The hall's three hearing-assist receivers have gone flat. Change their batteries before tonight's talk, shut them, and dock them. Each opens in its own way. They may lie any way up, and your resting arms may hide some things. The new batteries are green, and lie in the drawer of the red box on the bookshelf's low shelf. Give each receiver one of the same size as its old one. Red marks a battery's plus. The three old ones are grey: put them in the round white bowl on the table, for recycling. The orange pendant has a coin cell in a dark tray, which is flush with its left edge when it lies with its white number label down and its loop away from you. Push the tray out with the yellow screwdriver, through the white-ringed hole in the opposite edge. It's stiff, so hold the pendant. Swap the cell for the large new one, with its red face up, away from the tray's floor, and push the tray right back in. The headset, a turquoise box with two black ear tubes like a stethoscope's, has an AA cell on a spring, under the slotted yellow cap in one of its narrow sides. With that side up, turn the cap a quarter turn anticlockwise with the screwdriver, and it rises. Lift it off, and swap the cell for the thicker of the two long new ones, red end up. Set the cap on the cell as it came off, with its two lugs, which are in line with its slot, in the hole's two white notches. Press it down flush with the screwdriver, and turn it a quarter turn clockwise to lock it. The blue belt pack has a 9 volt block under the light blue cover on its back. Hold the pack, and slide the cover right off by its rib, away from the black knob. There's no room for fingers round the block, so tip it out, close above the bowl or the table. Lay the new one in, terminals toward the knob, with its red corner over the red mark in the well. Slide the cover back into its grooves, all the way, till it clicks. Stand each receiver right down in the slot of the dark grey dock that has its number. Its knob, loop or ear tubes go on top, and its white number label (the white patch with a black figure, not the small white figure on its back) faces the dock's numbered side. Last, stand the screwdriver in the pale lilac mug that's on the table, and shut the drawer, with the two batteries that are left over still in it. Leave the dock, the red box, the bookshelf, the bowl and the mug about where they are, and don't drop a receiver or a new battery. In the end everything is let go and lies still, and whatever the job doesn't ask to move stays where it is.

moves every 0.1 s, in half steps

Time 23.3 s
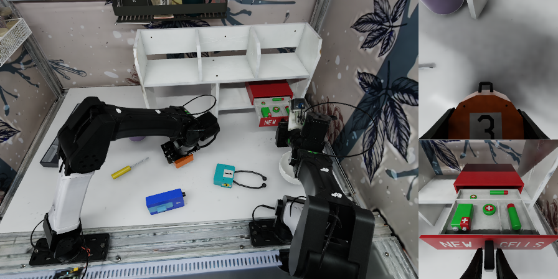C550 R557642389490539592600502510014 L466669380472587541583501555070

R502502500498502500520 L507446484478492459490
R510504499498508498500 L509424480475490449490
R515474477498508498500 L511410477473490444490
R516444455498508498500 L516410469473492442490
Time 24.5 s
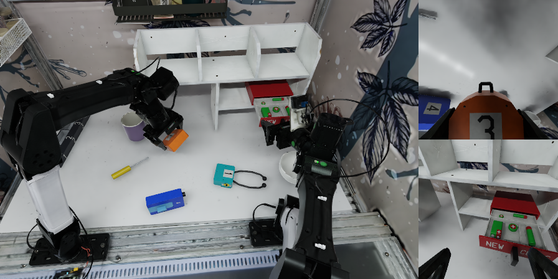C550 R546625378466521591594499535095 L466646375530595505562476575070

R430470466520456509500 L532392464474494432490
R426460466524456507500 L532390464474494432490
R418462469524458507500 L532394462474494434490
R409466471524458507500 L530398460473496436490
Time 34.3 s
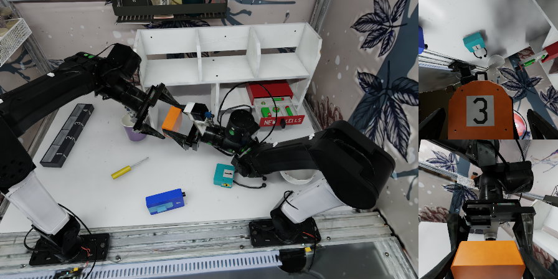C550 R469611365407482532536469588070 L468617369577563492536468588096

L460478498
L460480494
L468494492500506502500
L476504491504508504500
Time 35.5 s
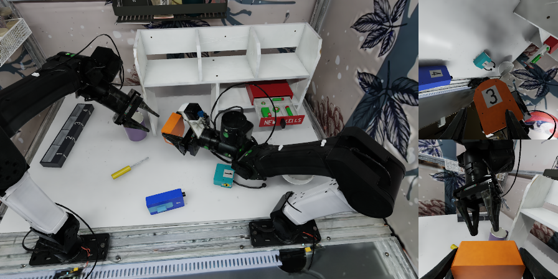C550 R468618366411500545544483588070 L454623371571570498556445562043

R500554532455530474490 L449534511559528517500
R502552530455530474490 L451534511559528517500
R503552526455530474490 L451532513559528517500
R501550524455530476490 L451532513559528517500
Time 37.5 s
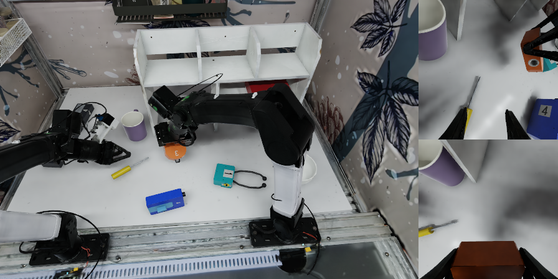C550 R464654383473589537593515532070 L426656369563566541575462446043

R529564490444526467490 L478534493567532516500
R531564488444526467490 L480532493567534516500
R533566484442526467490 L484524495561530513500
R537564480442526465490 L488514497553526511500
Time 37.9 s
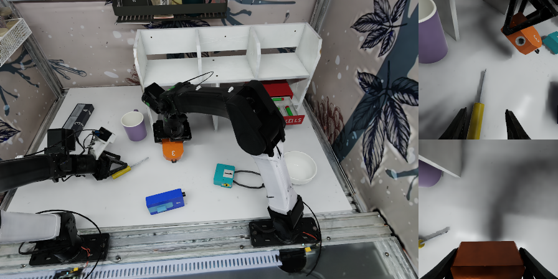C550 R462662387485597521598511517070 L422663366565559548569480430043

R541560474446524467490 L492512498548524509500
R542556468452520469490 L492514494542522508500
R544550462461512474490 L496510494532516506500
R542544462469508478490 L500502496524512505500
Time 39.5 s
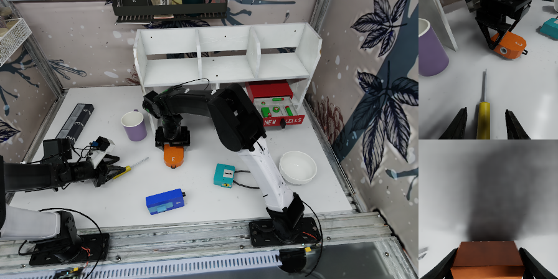C550 R463674387494600506600506506070 L421665366568551553561499421043

R538530472481500485490
R533526474483500485490
R529518476485500487490
R523512479489498489490
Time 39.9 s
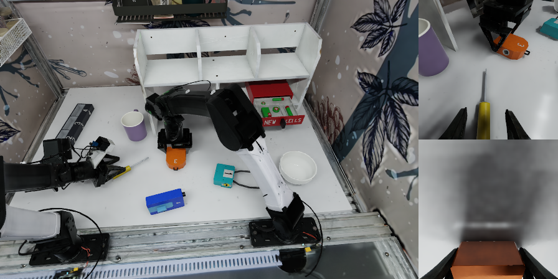C550 R465676385497600501600503505070 L421665366568551553561499421043

R517508483492498492490
R513506489496498494490
R508506492
R506504494
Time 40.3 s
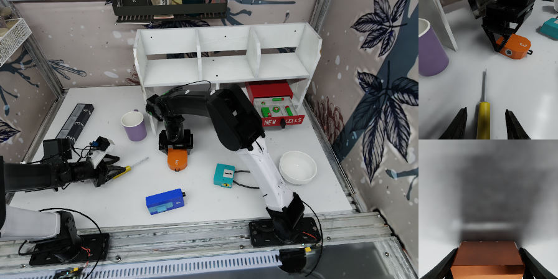C550 R466676384498600499600502505070 L421665366568551553561499421043

R506504494
R506504496
R504504496
R504504498
R506504498498500498531 L500510502500502500500
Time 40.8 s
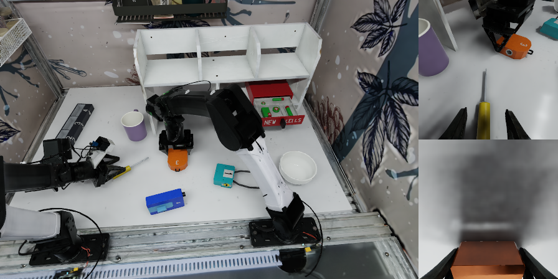C550 R467676384499600499600501505071 L421665366568551553561499421043

R506504498498500498531 L502518506
R504504498498500498527 L501524510500506500500
R492494508 L501524512500506500500
R492480508 L505520514504508500500
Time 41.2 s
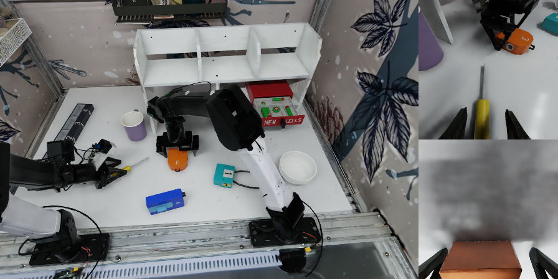C550 R468677382501600497600499505099 L421669365569552550561496421043

R492464508 L507516516508506500500
R492450508 L509514517510506501500
R487438513506500506500 L509516515510504501500
R485446515510498509500 L511520511506504500500
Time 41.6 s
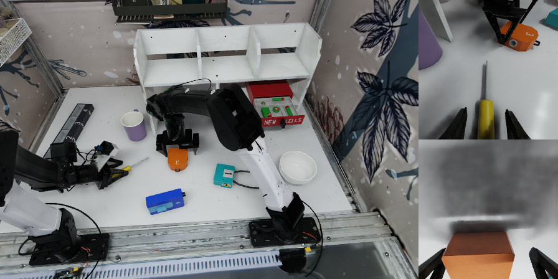C550 R469674382503600495600497505099 L421673367570552550560497420043

R487454513511494513500 L512522509506504500500
R489454513517482519500 L507514510
R491448514525472527500 L506506508
R485432519532464536500 L504500508
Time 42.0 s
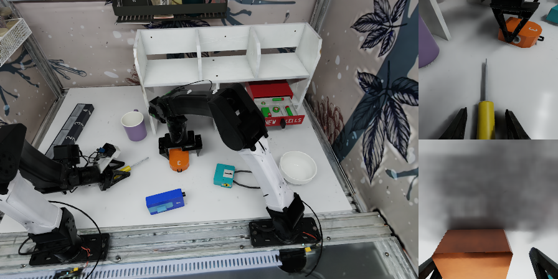C550 R471675380504600494599497512099 L422676368570551550559498419043

R476420529538460542500 L504500504
R470420536540458546500 L506502502
R470426538540456546500 L506504500
R470430534538456546500 L504504500
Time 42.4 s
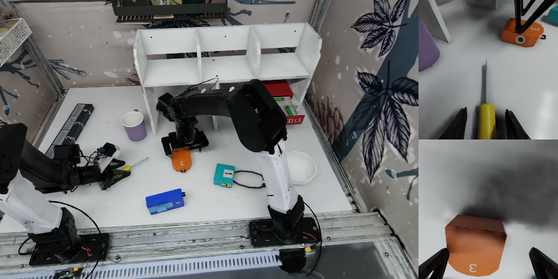C550 R474670379491599505594507533099 L422675368570550550559499419043

R466428534537454548500 L502504500
R462424532539454548500
R460420532539454550500
R460420530541454550500
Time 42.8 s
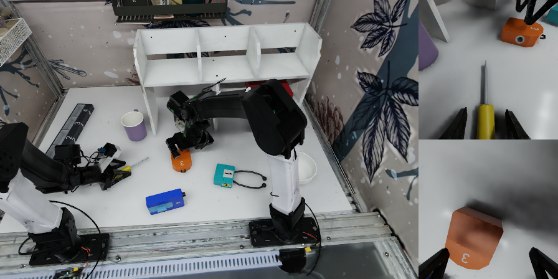C550 R476668379476597510584515553099 L422676368571550550558499419043

R460422530539454550500
R461428526539452550500
R459432526539452550500
R459436522541450550500
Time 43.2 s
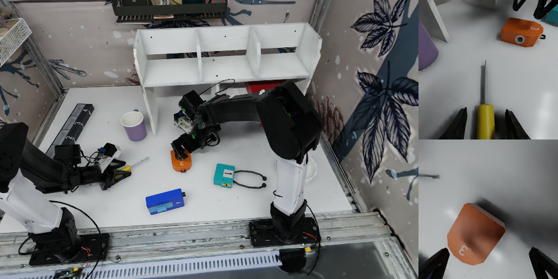C550 R477667379463592512571520568099 L422676368571550550558499419043

R457438520541450550500
R457438518543450552500
R457436518543450552500
R459434518543450552500
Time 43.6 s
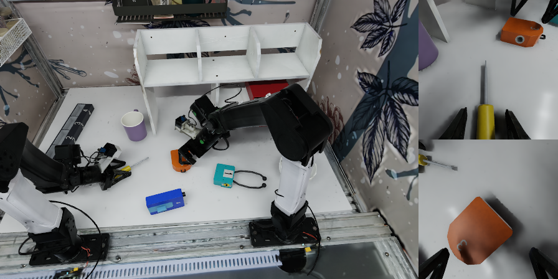C550 R477670378447584509549522584099 L422676368571550550558499419043

R457432518543450554500
R459432516545450555500
R461434512545448555500
R463436510543448552500
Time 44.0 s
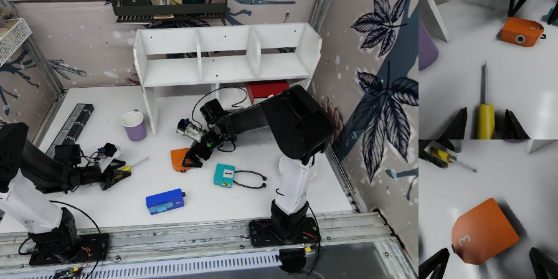C550 R477670377433574504528520594099 L422676368570550550559499419043

R466440508543448550500
R468450504541448550500
R472460498540448546500
R474460501532460540500
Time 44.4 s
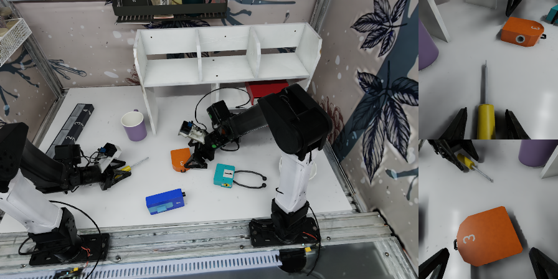C550 R476669376422563497505511599099 L422676368570550550559499419043

R476454505526472531500
R476450507523482525500
R477454509517488523500
R479456511515492521500
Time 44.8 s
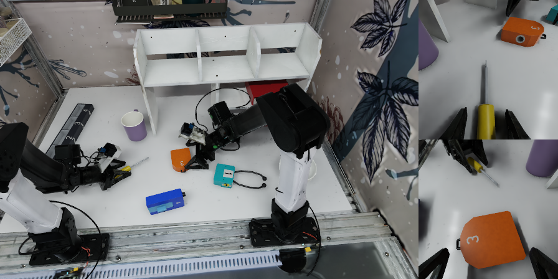C550 R475668376419559493497507600099 L422676368570550550559499419043

R481458511513494519500
R485462511513496515500
R489470509509496511500
R494476508508498508500
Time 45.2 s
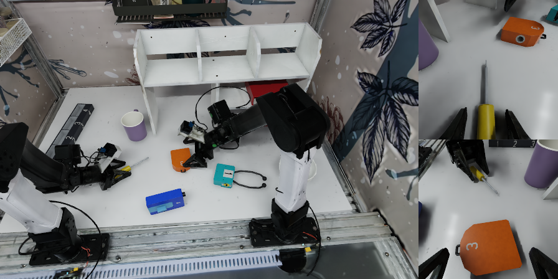C550 R473666376417555493494504600099 L422676368570550550559499419043

R496480508506500504500
R498484508
R498490506
R500496504
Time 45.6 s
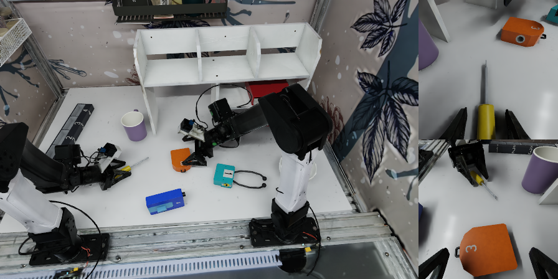C550 R473664377415553494494501600099 L422676368570550550559499419043

hold
hold
R502502502500496498500 L500500500500500500460
R504502502498492498500 L500500500500500500460
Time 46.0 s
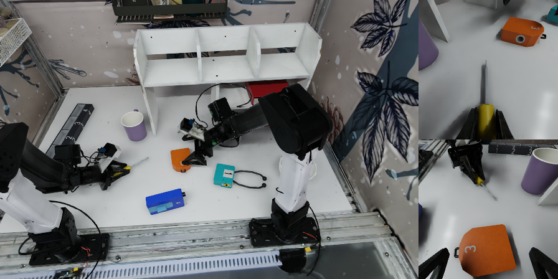C550 R472663378415553494493500600099 L422676368570550550559499419019

R506506498498488498500 L500500500500500500481
R509516490494486498500 L500500500500500500483
R511526483492484496500 L500500500500500500483
R511532481488484495500 L500500500500500500483
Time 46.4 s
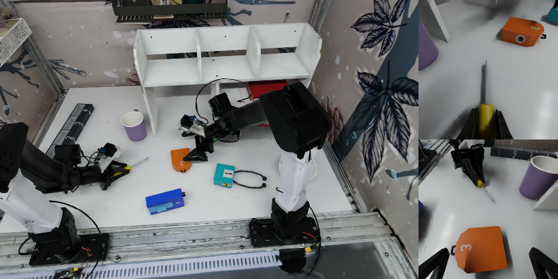C550 R473661379415552492489496599099 L422676368570550550559499419018

R511532481488484495500 L500484500
R509530480490484495500 L500470500
R501532478490486495500 L504466500500506500490
R495532476490490495500 L508466504502514500490
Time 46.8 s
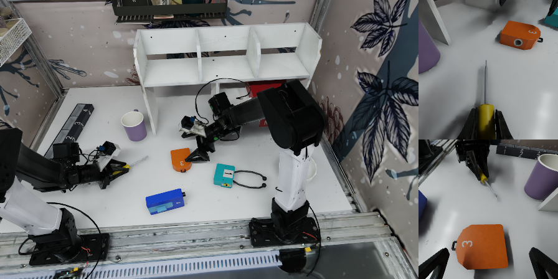C550 R474662379416553487483496598099 L422673368570551550559499419018

R493536476488492497500 L516480503500522500490
R491536479488494497500 L522488497500530498490
R487540479490494497500 L529492492500536496490
R481540479492496498500 L531494488500540494490
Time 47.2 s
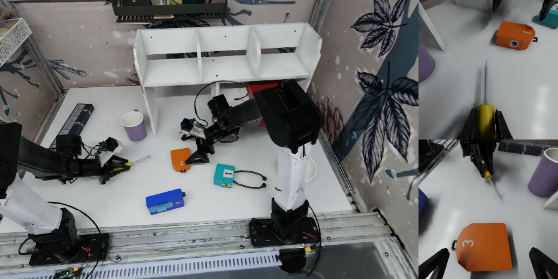C550 R473664378417554485482498598099 L424672370574553543550500414018

R479540481492496498500 L531490488502540494490
R479542481492498498500 L531488486502540494490
R483550479490500495500 L531488486502540492490
R483550479490500495500 L531488484502540492490
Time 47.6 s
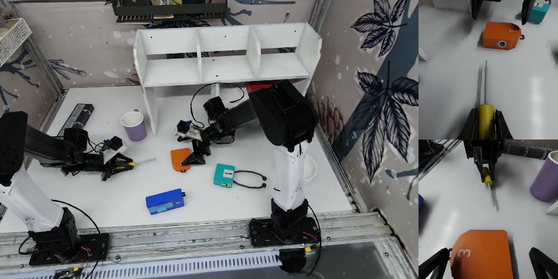C550 R469666378416552485480496598099 L427672370580553528532500405018

R491546479488500493500 L531492484501534490490
R497544480488500493500 L531494484501526490490
R503538482488500493500 L527492483499518490490
R503536482490500493500 L523492487499512490490
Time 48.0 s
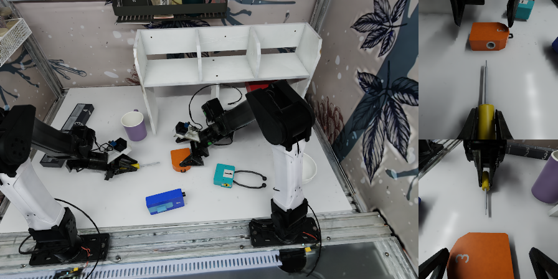C550 R468667378416552484480496598099 L431674369583553518521501402018

R503536480488500493500 L520492497501508490490
R503536480488500493500 L522494501501506490490
R505534480490500493500 L522494503501504490490
R503522486494500494500 L516490503503502490490
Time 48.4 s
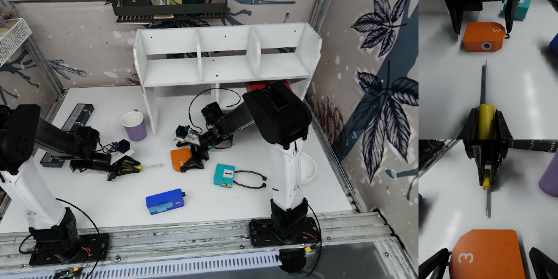C550 R469671376417553482479501598099 L433675369583553516518501402018

R500508494 L510488503501500490490
L506490498498500492490
L506490494496502492490
L506492492496502492490
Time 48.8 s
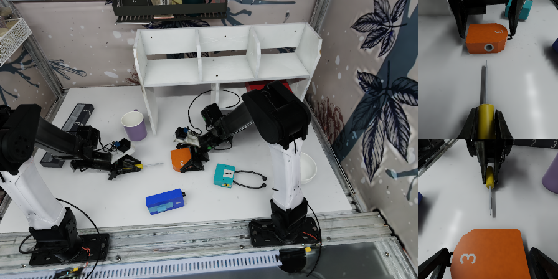C550 R468672375418554482480502598099 L433675370583553517519502402018

L506492492496502492490
L506492494498502492490
L504494494496502494490
L504496494
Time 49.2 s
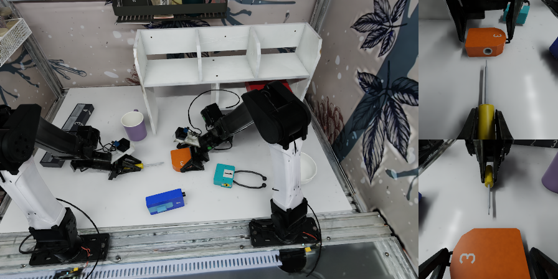C550 R469672375418554482480501598099 L434674369585550516518501402018

hold
hold
hold
hold
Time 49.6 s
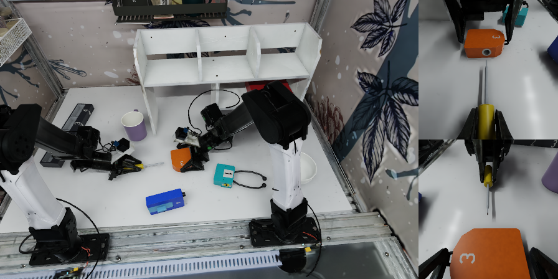C550 R469672375418554482480501598099 L434673369586549515518500402018

R500498502500500502460 L506500502
R500498500500500502460 L512502503
R500498500500500502460 L510502503
R500498500500500502460 L512502505
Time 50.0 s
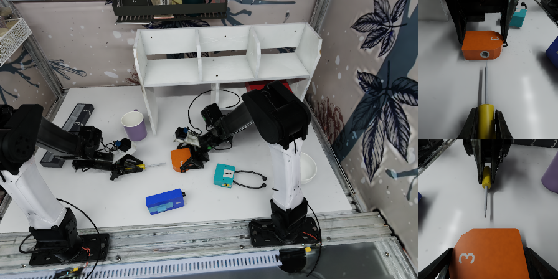C550 R469672375418554482480501598084 L436673368586549514517499401018

R500498500500500502460 L512504505
L510504503
L510506503
L512506505502496504490
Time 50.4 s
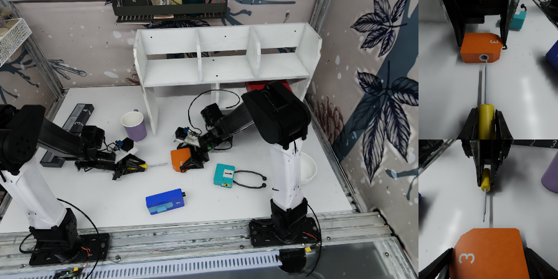C550 R468672375418554482480501598084 L438673368586549513517498401018

L510506505502496506490
L504506506504496506490
L495506510504496506490
L493506510506496506490
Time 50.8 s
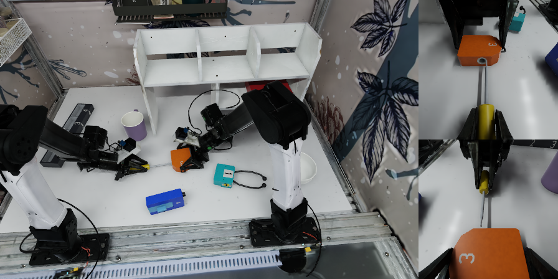C550 R468672375417554482480501598084 L440673368587548513516496401018

L494506508506496506490
L494506508506496506490
L494506508504496506490
L496504506504498506490
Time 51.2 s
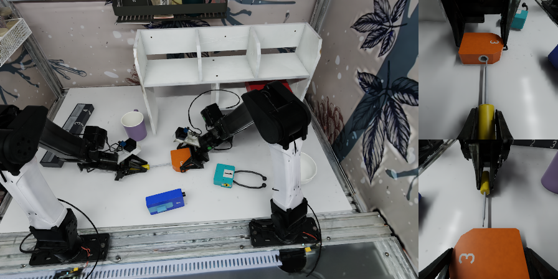C550 R468672375417554482480501598084 L440674368586549514517498402018

L496500506
hold
hold
L500496502
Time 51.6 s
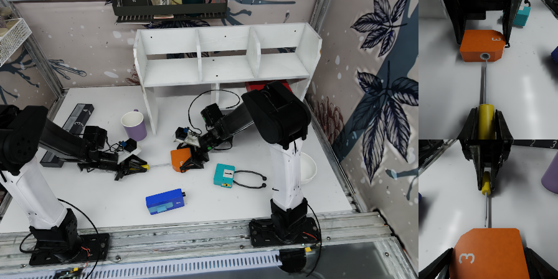C550 R468672375417554482480501598084 L439675369585551515518498402018

L500496502
L500496500
L500496500
hold
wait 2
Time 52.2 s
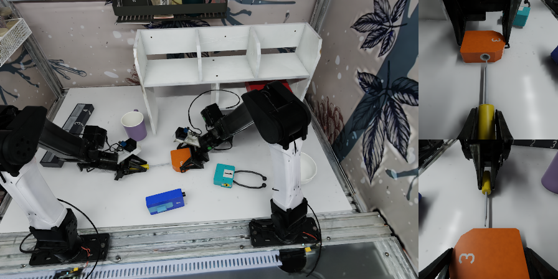C550 R468672375417554482480501598084 L439674369585551515518499402018

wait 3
L504498502
L508498504
L508498506
L510498509
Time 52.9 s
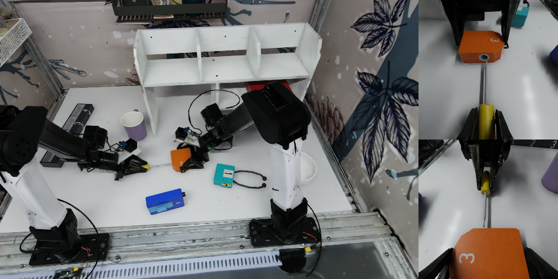C550 R468672375417554482480501598084 L440674368585551514517499402019

L513498511
L515498513
L517500513
L517500515
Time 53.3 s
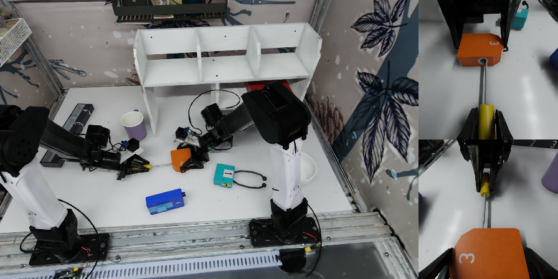C550 R469672375417554482480502598084 L441674369585551514517499401019

L519502515
L521500513
R496498498 L521500511
R494498496 L525500511
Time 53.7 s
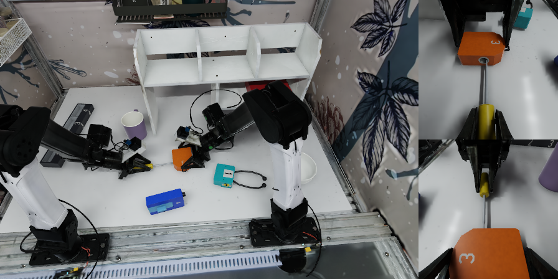C550 R470672376417554483481502598084 L442674370584552515519497402019

R494498494 L529500512504502496490
R492498494 L532498510506504496490
R490498491 L536498510506504496490
R489498489 L538498508506506494490
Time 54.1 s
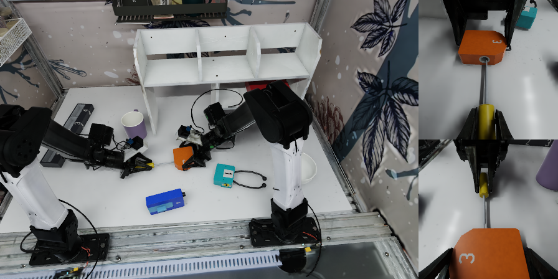C550 R471672377417554484482501598084 L443675371583553516521497402019

R487498487 L500500500500500500490
R485498485 L500500500
R483498483500494500490
R485498487 L504498500
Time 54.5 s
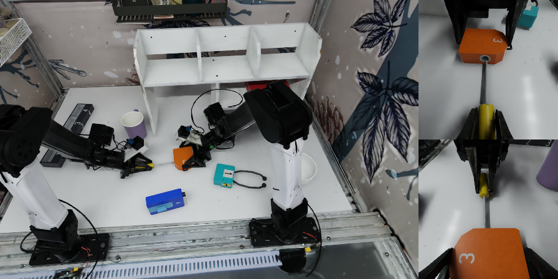C550 R470672377417554484482501598084 L443675370583554516521496402019

R487498489 L506498502
R489498489 L506496502
R489498489 L506496502
R489498489 L506496502
R489498489 L494494502
R489498489 L484492501502500498490
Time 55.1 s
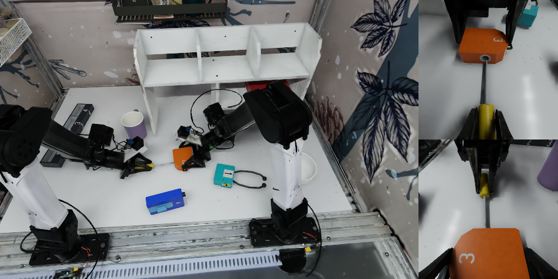C550 R470672376417554483481501598084 L443675370582554516521496402019

R488498491 L484492501
R494498498 L484488501504502494490
R500498504 L484488503506504492490
R502498508 L484486503507506490490
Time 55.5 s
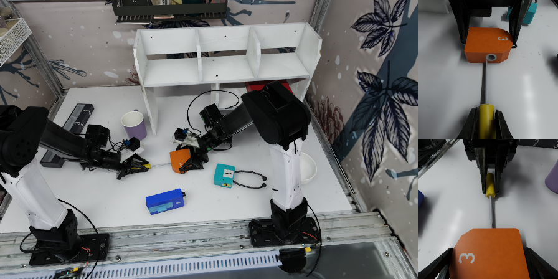C550 R468672374418554481478501598084 L440675370582554516521497402019

R505498512 L484488503507506490490
R505498512 L486490499505508488490
R505498510 L484494495503508488490
R504498508 L488498495501506488490
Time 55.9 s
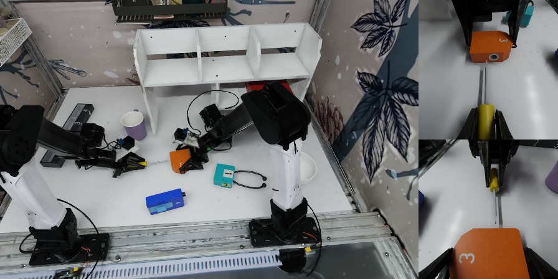C550 R468672374418554481479502598084 L437673371584551517519502402019

R502498508 L494502492499506490490
R502498506 L500502492496504492490
R500498504 L502502494494502494490
L500502496494500494490
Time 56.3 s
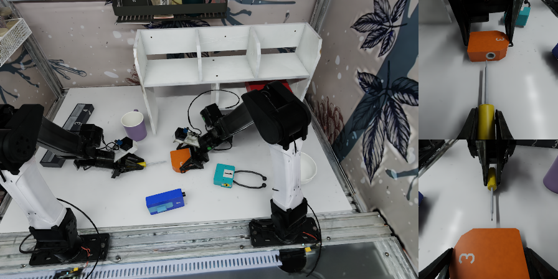C550 R468672375418554482479502598084 L436673371585550516517503401019

L500502496494500494490
L500502498494500496490
hold
hold
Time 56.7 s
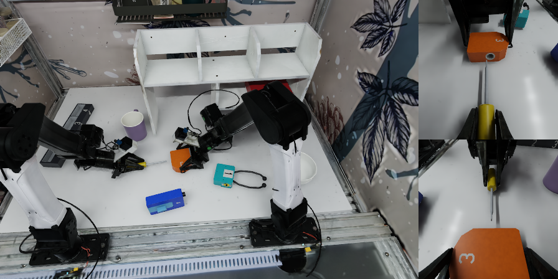C550 R468672375418554482479502598084 L437673371586548515517501401019

hold
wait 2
L506502498500502500490
L512504497500504500490
L516504497500506500490
